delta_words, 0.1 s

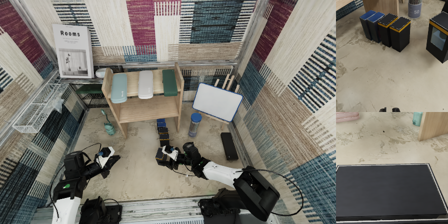R -29 769 315, -90 36 25, 26 -1 96, 61. L -252 682 276, 64 43 63, 67 9 -74, 6. Camera 900, 0 77 64, 100 0 0

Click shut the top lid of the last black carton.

R right 20 down 19 away 23 tipnear 4 cw 23 tipright 6 close 2 L left 13 down 8 near 12 tipnear 4 ccw 3 tipright 3 close 1
